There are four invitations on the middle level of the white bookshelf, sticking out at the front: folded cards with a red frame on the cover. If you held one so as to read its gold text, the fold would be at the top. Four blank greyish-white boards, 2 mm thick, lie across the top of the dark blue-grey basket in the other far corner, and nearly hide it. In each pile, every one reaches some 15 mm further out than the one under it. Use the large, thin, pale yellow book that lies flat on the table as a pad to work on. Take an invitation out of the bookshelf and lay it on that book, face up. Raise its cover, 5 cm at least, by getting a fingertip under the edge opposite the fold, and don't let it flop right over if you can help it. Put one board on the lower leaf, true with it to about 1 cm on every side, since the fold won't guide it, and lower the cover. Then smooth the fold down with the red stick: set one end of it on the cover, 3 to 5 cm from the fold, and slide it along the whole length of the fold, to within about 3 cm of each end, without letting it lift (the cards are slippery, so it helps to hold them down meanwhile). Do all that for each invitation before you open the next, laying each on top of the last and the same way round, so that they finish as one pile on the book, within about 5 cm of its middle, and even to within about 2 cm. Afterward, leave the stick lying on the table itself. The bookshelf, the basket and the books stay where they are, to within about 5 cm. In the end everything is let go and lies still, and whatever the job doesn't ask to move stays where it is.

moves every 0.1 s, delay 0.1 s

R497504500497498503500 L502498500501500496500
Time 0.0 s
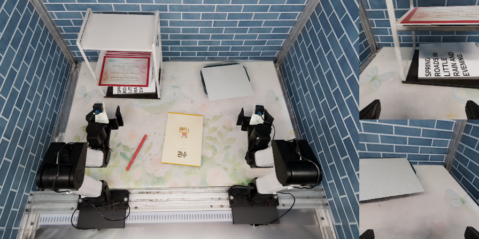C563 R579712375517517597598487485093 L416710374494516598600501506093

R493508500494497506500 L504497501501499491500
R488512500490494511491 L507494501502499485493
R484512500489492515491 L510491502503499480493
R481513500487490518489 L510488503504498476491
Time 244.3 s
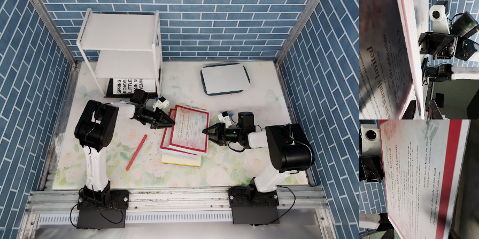C563 R524728351408536518535593492052 L490721359595521477521402497015

R498503502 L502506501504498508500
R498501501 L502505501507496512500
L501503501509494515500
L500500501511493518507
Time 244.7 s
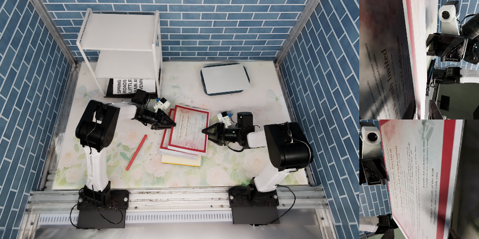C563 R523729351409537519536593492052 L491725359593530479529405495015

L500498502512493519507
L500499504512492521506
L498503502510491522500
L496505501508491523500
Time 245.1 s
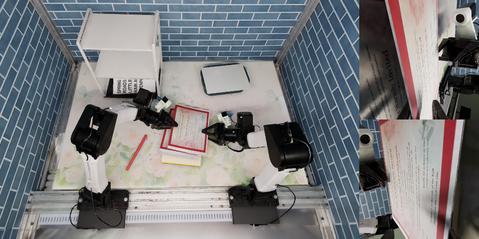C563 R523729351409537519536593492052 L492725359587548487547413486023

L495506501508491523500
L494504502506492521505
L494501503506493518505
L494497505505494512500
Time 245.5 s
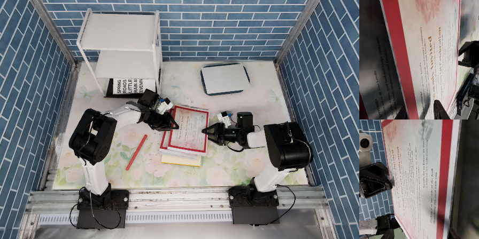C563 R523729351409537519536593492052 L493728357574567494565426484026

L496492506504495507500
L491490508505495504500
L486490509505495503500
L481489510507495503500
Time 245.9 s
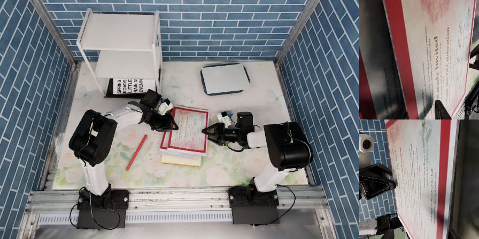C563 R523729351409537519536593492052 L491729358568573497572432484027

L479490509508495503500
L481491507507495502500
L486489506510493502500
L490486506513491502500
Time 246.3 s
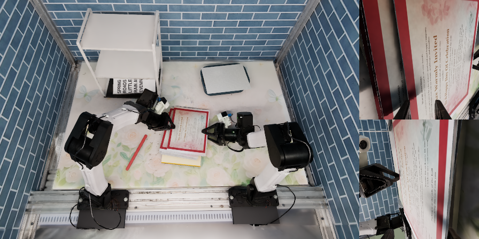C563 R523729351409537519536593492052 L487728358567574502574434483027

L492484507516490503500
L494481511517489503500
L497481511517489503500
L496486511513490502500
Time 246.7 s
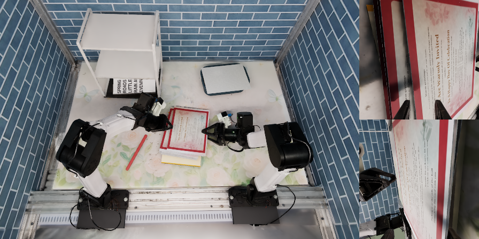C563 R523729351409537519536593492052 L485726358563576514577440481027

L495486510513490502500
L495486510513489503500
L496486508511491502500
L497486509509493500500
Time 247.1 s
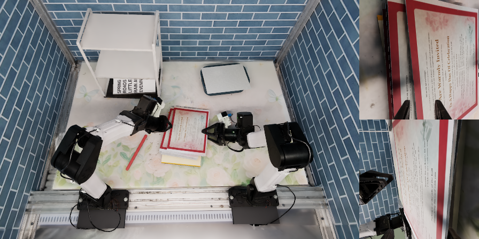C563 R523729351409537519536593492052 L484724358559577524581445480027

L496489510507494499500
L496492508505495499500
L497492506504496499500
L498492506504496498500
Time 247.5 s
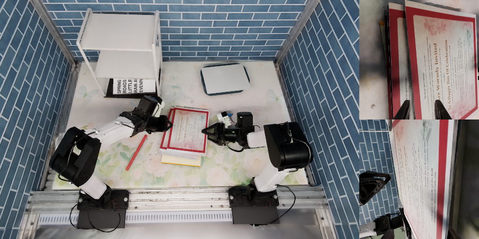C563 R523729351409537519536593492052 L484723359557577528582446480027

L498492505504497498500
L499494504503498499500
L499497503
hold
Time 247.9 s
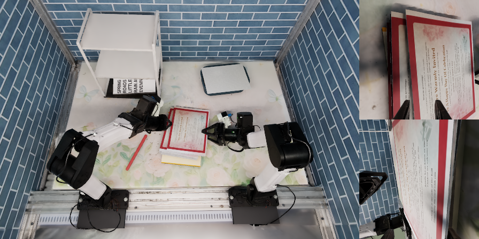C563 R523729351409537519536593492052 L484722360557575532582446481027

hold
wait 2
L505502499503501503496
L510503498505501507500
L517504497509502512489
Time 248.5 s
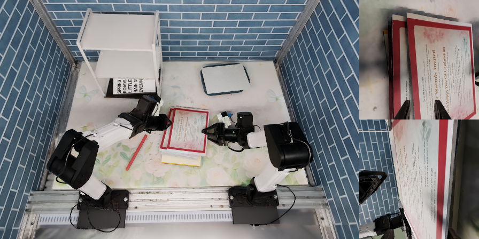C563 R523729351409537519536593492052 L485722360556576534583448480025

L522506497512502516491
L524506501513502520488
L523508504513502522492
L517513505510501522489
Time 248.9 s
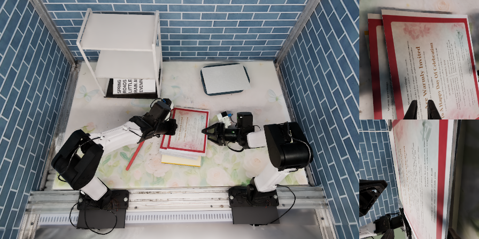C563 R523729351409537519536593492052 L493722358548578540587461471009

L511518503508501521494
L502525503504500517500
L496528502502499512500
L494522502501499508500
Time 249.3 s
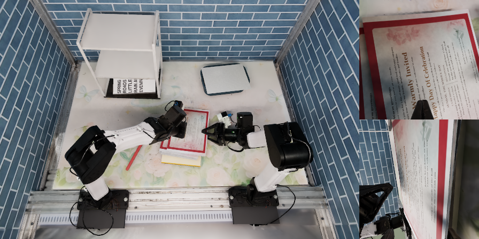C563 R523729351409537519536593492052 L498726358537581545592477467000

L494520500501500505500
L495521498501501504500
L495523496500501504500
L497518498500501504500
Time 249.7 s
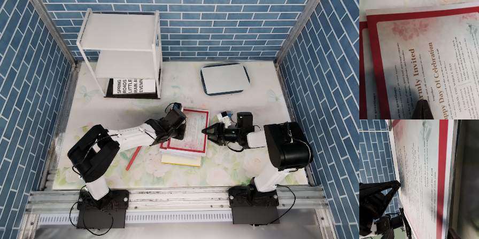C563 R523729351409537519536593492052 L496730358534582546593480468000

L498516498500501503500
L497517497499501504500
L495521495499501504500
L494523494498501505500
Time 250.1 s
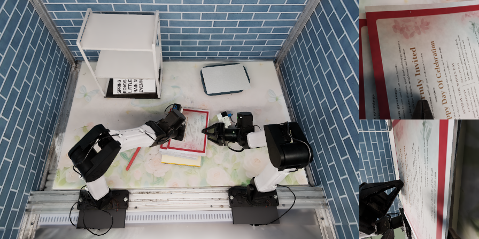C563 R523729351409537519536593492052 L497730358535581548592479467000

L493524493498501505500
L493524492497501506500
L492524492496501507500
L491524491495501508500
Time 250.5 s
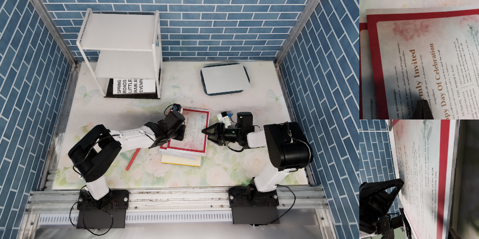C563 R523729351409537519536593492052 L497730359537579550592478467000

L491524491495501508500
L491524491495501508500
L491523491495501508500
L491523491495501507500
L491523490495501507500
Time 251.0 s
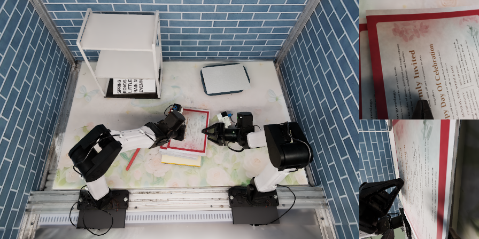C563 R523729351409537519536593492052 L497730359536578550592478467000

R499494501499499497493 L491523490495501507500
R498488501499498495493 L491523490494501508500
R495477502499497490485 L490523490494501507500
R493469504500496485489 L490523490494501507500
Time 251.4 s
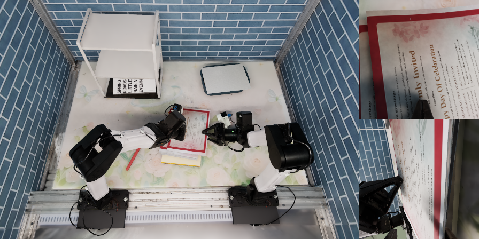C563 R523728351409539516538592490043 L498730359537578551592479467000

R491470504498497479488 L489523490494501507500
R492476502496499475493 L489523489493501508500
R494483499494501472493 L489523488493501508500
R496485498494502471500 L489524487493501508500
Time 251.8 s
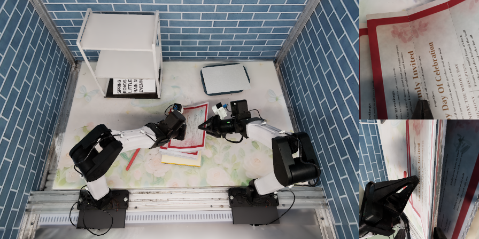C563 R518718353417554511553584493028 L498730360537577552592479467000

R498485498495503471500 L489524487493501508500
R498484498496503472500 L489524487492501508500
R501486499496503476493 L489524487492501507500
R502489500496504479493 L489524487492502507500
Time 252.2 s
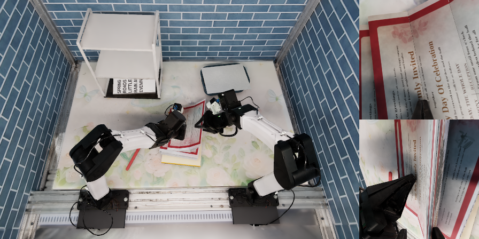C563 R514714353434575508574567491024 L498730360537577553592479467000

R505495501497504485488 L489524486492502507500
R505498501498504490491 L489525486491502508500
R505499501499504494495 L489523487492502507500
R505499502500504496500 L490521487492501507500
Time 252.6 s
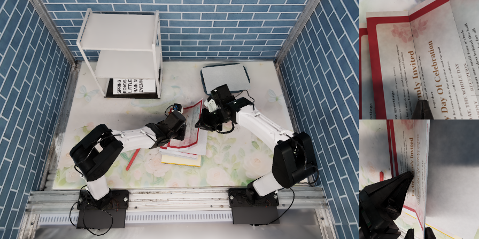C563 R514712352444582506582557490011 L498730360536577553592480467000

R503498503500504497500 L490521488492501507500
R503498504500503497500 L489521488492501507500
R502497504501503498500 L490521488492501507500
R501497504 L489521488492501507500
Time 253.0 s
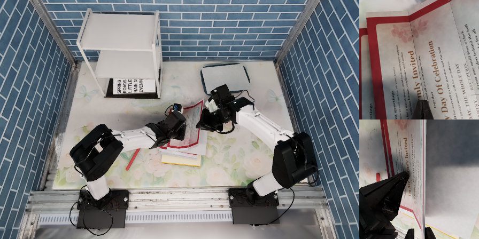C563 R515712352446584506583554488011 L498730360536577553592480467000

R500499502 L490521488492501507500
R500499502 L489522488492501507500
R500498501 L489522488492501507500
R499498501 L489521488492501507500
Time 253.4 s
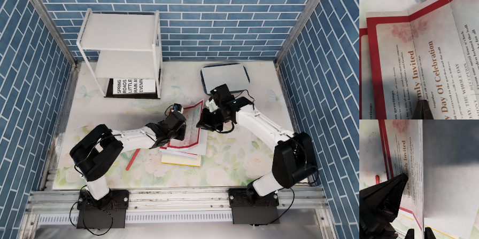C563 R515712352447585507584553486011 L498730360536577553592480467000

R499498501 L489521488492501507500
R499498501 L490521488492501507500
R499498501 L490521488492501507500
R499498501 L489521488492501507500
R499498501 L490521488492501507500
R499498501 L490521488492501507500
L490521488492501507500
L489522488492501507500
L490521488493501507500
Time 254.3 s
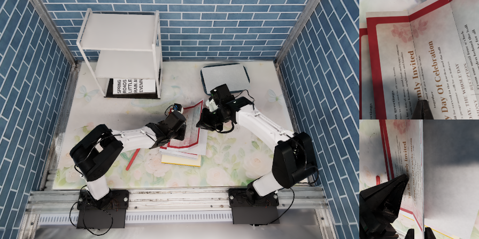C563 R515712353447584508583554487011 L498730360536577552592480467000

R502500499500499502490 L490521488493501507500
R504502499501499505490 L490521488492501507500
R503502499500500504500 L490522487492501507500
R503504498500499503500 L490521487492501507500
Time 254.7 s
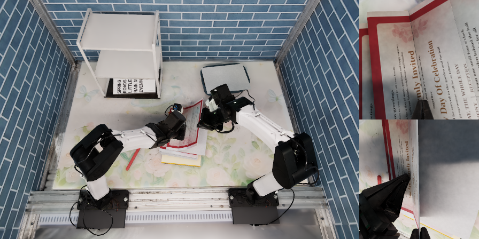C563 R515712353446584508583555487002 L498730360536577553592480467000

R504504498500499506500 L490521487492501507500
R505505497501499509500 L490522487492501507500
R507506497501499514500 L490522487492501507500
R507506497502499517500 L490521487492501507500
